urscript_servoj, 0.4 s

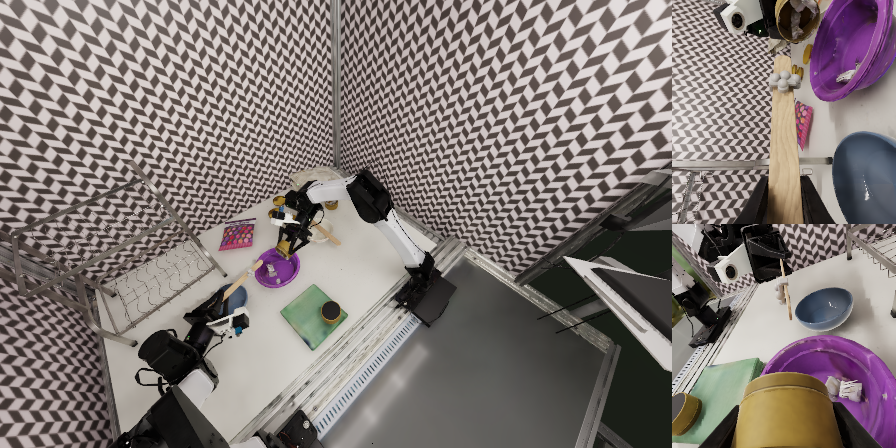R joints 14 135 106 -64 -72 -70, 392 -39 121, -25 92 -31, 91 12 -39, 62. L joints 4 93 30 46 54 92, 372 196 146, 62 -77 -17, -28 -1 -96, 19. Camera -33 141 765, 45 -45 -77, -71 -71 0
servoj([0.2494, 2.3536, 1.8502, -1.1192, -1.2602, -1.2212]) # right
rq_move(88) # right
servoj([0.0689, 1.6191, 0.5188, 0.8084, 0.9493, 1.6051]) # left
rq_move(203) # left

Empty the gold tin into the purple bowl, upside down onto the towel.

servoj([0.2742, 2.5638, 2.2108, -1.4633, -1.3149, -1.3774]) # right
rq_move(197) # right
servoj([-0.0033, 1.6623, 0.4358, 1.0645, 0.8583, 1.5508]) # left
rq_move(255) # left
